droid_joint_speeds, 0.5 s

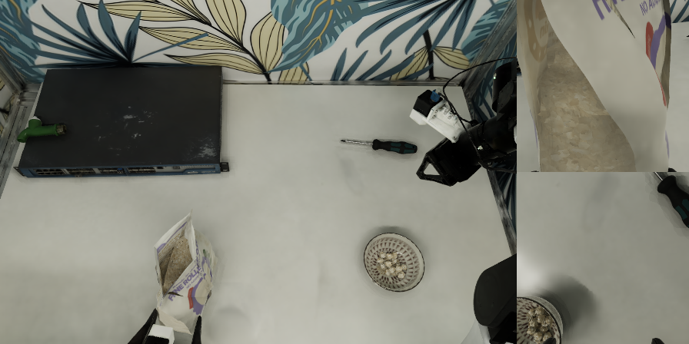R joints -15 115 116 -84 -19 -53, 405 -356 185, 18 29 -94, 63 -76 -11, 55. L joints -93 78 19 -1 -79 -56, 156 97 103, 97 -15 -18, -16 -99 -5, 72. Camera 54 -41 818, 47 0 -88, -1 -100 0

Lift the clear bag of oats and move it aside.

[-0.11, 0.80, 0.62, 0.21, -0.30, -1.09, 0.41, 0.01, 0.32, -0.12, 0.54, 0.00, 0.11, 0.66]
